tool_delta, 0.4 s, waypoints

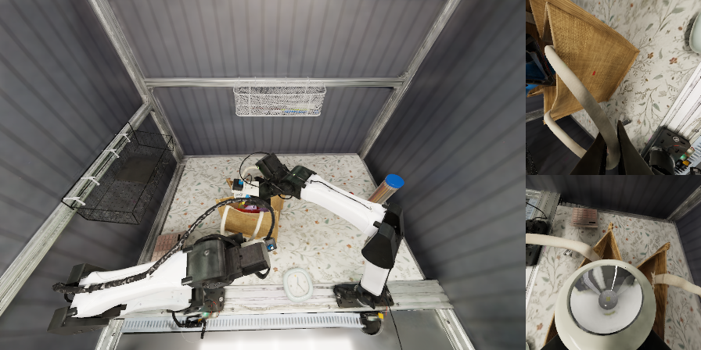R -59 565 344, -68 73 11, -1 -17 99, 33. L -72 581 180, 8 82 56, 27 53 -81, 10. Camera 796, 0 78 63, 100 0 0

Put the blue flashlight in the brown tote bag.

R504500495499502500467 L502498500501501500490
